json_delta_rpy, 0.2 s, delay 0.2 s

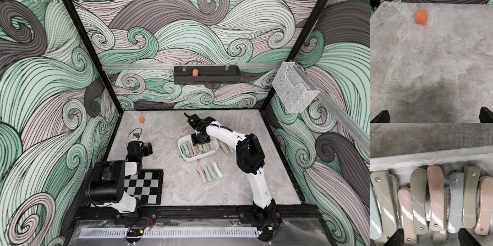R 388 -30 72, 22 3 -98, 22 -98 2, 57. L 379 332 63, 85 9 -52, 11 -99 1, 93. Camera -125 58 876, 64 0 -76, -1 -100 -1

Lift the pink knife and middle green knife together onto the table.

{"right": {"position": {"x": 0.8, "y": 0.0, "z": -14.2}, "rotation": {"roll": 0.1, "pitch": -0.2, "yaw": 0.0}, "grip": 0.62}}
